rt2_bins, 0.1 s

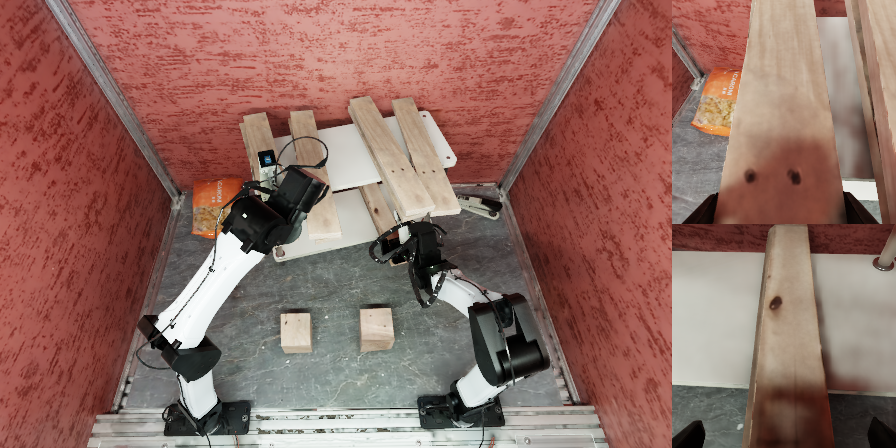R 438 -192 125, 80 23 -56, 27 -96 0, 92. L 385 111 388, 79 22 -57, 26 -97 -2, 65. Camera -99 -18 1005, 56 0 -83, -3 -100 -2

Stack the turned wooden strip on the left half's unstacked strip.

0 128 128 128 128 128 128 0 128 128 127 127 129 127 20
